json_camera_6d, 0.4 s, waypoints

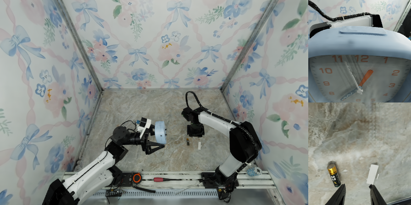R 275 227 853, 20 67 71, 97 -2 -25, 33. L 35 166 597, 99 -6 -11, -6 51 -86, 90. Camera 875, 0 -63 -77
{"right": {"position": [0.275, 0.227, 0.853], "rotation": [0.153, -0.742, 0.653, 0.967, -0.024, -0.255], "gripper": 0.033}, "left": {"position": [0.035, 0.166, 0.597], "rotation": [-0.104, -0.861, -0.498, -0.064, 0.505, -0.861], "gripper": 0.090}}

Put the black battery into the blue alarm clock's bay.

{"right": {"position": [0.236, 0.218, 0.864], "rotation": [0.024, -0.619, 0.785, 1.000, 0.009, -0.024], "gripper": 0.033}, "left": {"position": [0.035, 0.166, 0.597], "rotation": [-0.104, -0.861, -0.497, -0.065, 0.505, -0.861], "gripper": 0.049}}
